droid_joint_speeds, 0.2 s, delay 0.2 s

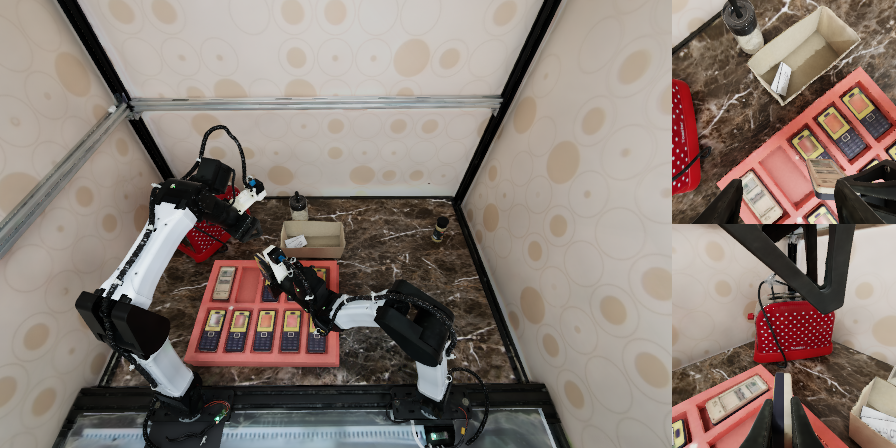R joints 58 108 55 50 8 0, 309 131 198, 66 75 -6, 75 -66 1, 14. L joints -14 100 110 -74 12 22, 378 169 270, 37 -31 -87, -64 -77 0, 64. Camera -129 -55 885, 64 -1 -77, -1 -100 0

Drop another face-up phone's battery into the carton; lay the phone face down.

[-0.01, -0.01, 0.00, -0.03, -0.02, -1.40, 1.00, -0.18, -0.12, -0.18, 0.07, -0.08, -0.14, 0.32]
